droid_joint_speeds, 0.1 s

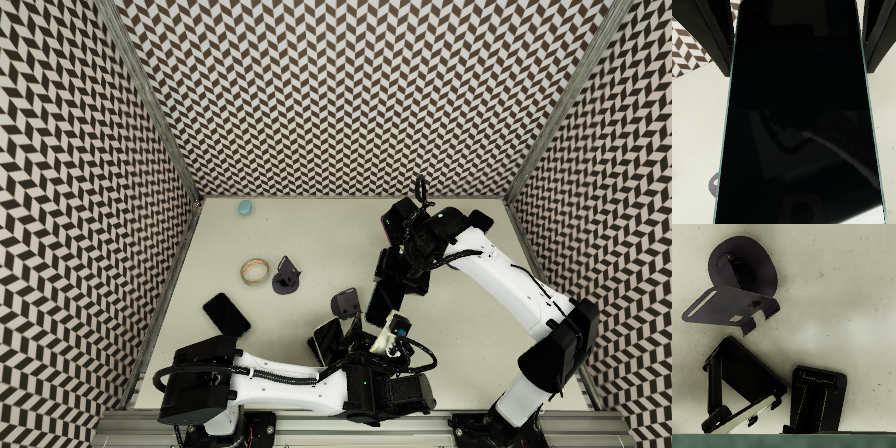R joints 36 99 99 -78 -10 54, 268 -66 215, 6 27 -96, -28 -92 -27, 71. L joints -88 93 61 -28 -69 -38, 174 -27 195, 94 -14 -33, -25 -91 -32, 93. Camera -112 63 905, 63 0 -78, 0 -100 0

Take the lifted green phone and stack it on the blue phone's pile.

[0.00, 0.00, 0.00, 0.00, 0.00, 0.00, 0.40, 0.14, 0.05, -0.05, 0.32, 0.07, 0.24, 0.00]
